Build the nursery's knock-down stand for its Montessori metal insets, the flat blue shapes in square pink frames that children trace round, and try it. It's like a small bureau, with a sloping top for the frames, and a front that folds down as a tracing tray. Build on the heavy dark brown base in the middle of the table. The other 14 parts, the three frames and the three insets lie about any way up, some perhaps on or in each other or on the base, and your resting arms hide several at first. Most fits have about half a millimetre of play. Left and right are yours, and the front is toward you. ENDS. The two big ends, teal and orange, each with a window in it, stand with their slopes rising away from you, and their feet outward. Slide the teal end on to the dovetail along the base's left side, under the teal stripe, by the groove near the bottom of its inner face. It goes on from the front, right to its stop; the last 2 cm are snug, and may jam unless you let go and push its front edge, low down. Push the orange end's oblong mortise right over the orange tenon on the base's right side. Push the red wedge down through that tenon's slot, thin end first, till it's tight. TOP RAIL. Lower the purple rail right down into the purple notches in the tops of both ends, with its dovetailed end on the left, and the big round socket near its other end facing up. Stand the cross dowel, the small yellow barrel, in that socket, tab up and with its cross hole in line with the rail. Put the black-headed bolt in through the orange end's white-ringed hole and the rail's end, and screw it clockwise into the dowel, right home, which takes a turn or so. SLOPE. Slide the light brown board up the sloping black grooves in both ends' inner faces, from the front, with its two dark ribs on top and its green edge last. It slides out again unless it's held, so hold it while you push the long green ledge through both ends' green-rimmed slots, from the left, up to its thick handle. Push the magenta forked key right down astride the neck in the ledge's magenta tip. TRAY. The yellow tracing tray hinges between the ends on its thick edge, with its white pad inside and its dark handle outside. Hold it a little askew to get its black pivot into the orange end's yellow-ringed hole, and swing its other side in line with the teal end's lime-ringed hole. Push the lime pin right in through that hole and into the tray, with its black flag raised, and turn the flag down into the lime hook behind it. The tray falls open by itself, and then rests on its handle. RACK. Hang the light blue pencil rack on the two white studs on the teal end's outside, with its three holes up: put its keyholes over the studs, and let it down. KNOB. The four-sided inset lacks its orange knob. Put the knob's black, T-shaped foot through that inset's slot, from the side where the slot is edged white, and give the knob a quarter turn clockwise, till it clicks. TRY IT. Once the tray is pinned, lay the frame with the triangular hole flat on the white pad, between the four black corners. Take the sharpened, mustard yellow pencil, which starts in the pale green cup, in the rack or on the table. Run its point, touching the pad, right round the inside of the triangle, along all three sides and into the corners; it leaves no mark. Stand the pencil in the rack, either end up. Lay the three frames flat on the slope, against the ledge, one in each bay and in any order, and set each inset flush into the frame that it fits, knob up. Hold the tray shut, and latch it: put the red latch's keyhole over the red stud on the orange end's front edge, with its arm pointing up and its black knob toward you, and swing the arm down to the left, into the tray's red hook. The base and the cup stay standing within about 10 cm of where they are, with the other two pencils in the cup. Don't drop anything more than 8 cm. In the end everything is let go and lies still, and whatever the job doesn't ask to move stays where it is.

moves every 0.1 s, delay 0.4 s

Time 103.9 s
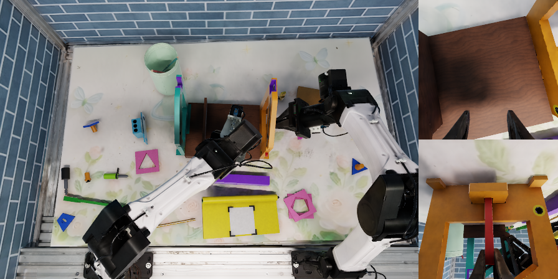C575 R546688317429571505495501400008 L514694306514586548596500473044

R500511501
R500509500
R500510501
R500510500
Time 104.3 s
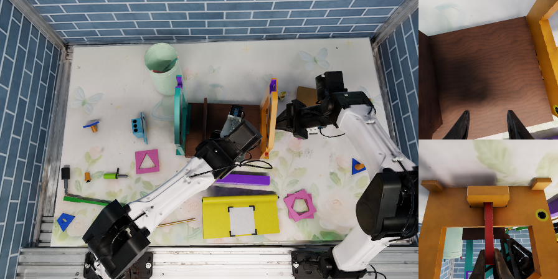C575 R545691317429570504495501400008 L514694306514586548596500473044

R500510500
R500508500
R500507500
R501508498
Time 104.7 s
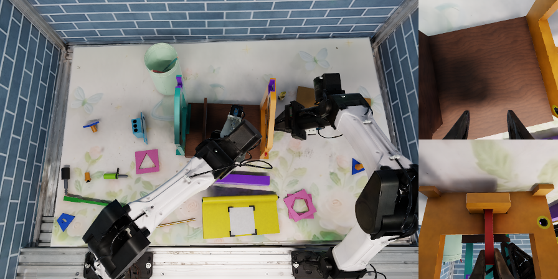C575 R545694317429570505495501400008 L514694306514586548596500473044

R502510497498500499492
R502510497
R502513495497500498492
R503516494496500497492
